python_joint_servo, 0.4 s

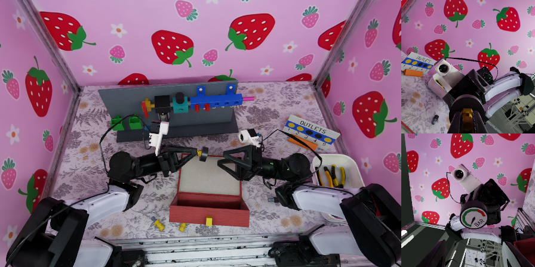R joints 26 79 19 77 -54 102, 223 -49 254, 16 97 20, 6 19 -98, 62. L joints -25 80 25 73 55 -59, 242 41 269, 16 -97 16, -72 0 70, 10. Camera -90 42 874, 55 -4 -84, -5 -100 1
right.servo_j([0.455, 1.384, 0.328, 1.342, -0.946, 1.781])
right.gripper.move(0.062)
left.servo_j([-0.434, 1.392, 0.436, 1.278, 0.953, -1.031])
left.gripper.move(0.010)

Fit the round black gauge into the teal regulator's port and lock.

right.servo_j([0.565, 1.414, 0.403, 1.252, -0.818, 1.706])
right.gripper.move(0.063)
left.gripper.move(0.000)
